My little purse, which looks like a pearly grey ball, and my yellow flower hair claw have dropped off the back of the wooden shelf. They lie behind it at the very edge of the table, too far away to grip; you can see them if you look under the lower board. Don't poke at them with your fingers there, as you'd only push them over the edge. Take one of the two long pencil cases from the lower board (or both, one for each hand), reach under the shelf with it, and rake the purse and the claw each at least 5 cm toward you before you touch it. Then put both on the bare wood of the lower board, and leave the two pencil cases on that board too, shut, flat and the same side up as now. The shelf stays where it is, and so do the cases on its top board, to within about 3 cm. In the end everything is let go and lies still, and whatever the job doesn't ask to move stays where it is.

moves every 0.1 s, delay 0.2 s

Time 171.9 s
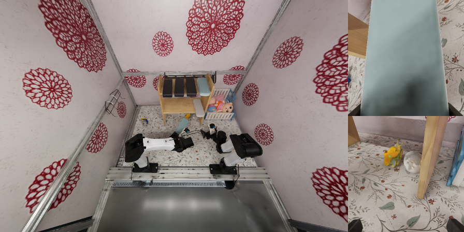C551 R573700372461526589592500540092 L501686347497562579576553461075

L513451479495486484490
L510453493494484487490
L508460502494484490490
L511467514493484492490
L512472524493483493490
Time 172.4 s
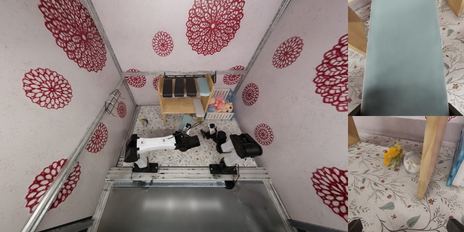C551 R573700372461526589592500540092 L514663341509567573595517473075

L511483533493485496490
L510493536493487498490
L509502537493490501490
L507509539494492503490
L506513540495495504490
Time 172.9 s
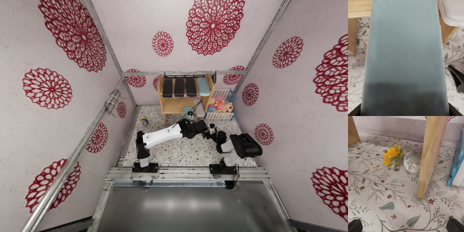C551 R573700372461526589592500540092 L524654354509572569600497491075

L504516541495497505490
L502514531496499506490
L502514533498501507490
L502515535499502508490
L502516542499502508490
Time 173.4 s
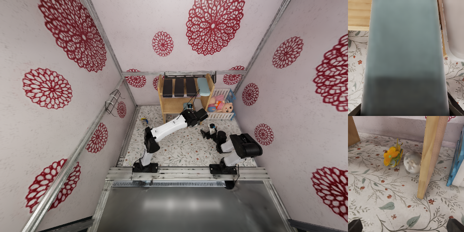C551 R573700372461526589592500540092 L527657366507575566600492498075

L501515536499502508490
L499516531499502509490
L498515525499503508490
L498514524500503508490
L496515523500503508490
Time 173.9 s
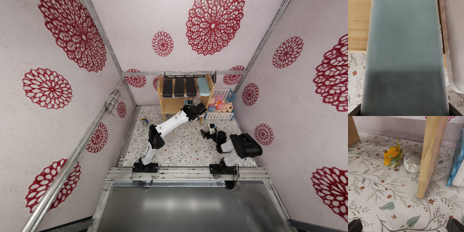C551 R573700372461526589592500540092 L529659378507575566600492498075

L497514522500502508490
L498513518500502508490
L498513515500502508490
L496515513499502508490
L496516513499502508490
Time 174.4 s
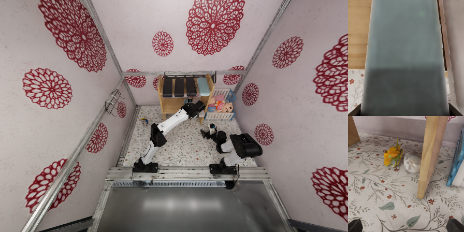C551 R573700372461526589592500540092 L529661384507575566600493498075

L496516514500502507490
L496515513500502507490
L496514510500502507490
L495515507499501508490
L495515506499501508490
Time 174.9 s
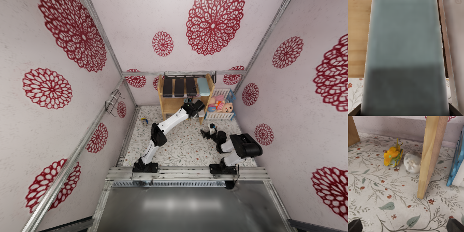C551 R573700372461526589592500540092 L530662387508574566600492497075

L494515505499501509490
L494515505499501509490
L494515505499501509490
L494514505499501508490
L494509504499500506490
